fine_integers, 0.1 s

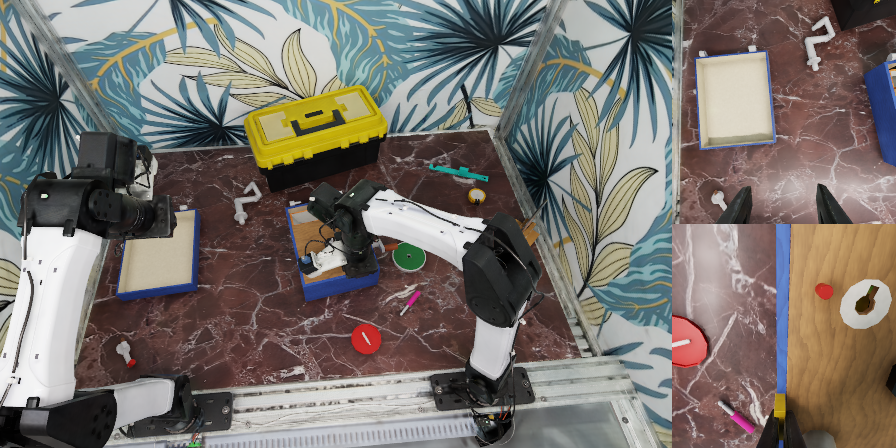R 243 -65 110, 0 1 -100, 98 18 1, 6. L 273 284 302, 48 0 -88, 0 -100 -1, 45. Camera -139 -7 882, 55 -3 -84, -8 -100 -1
24348,-6515,11034,-20149,-24054,-158,626,27254,28380,30233,-30382,93,-7782,4471

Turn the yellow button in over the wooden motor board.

24431,-6537,11034,-22619,-21653,-100,0,27254,28380,30232,-30377,92,-7808,4356
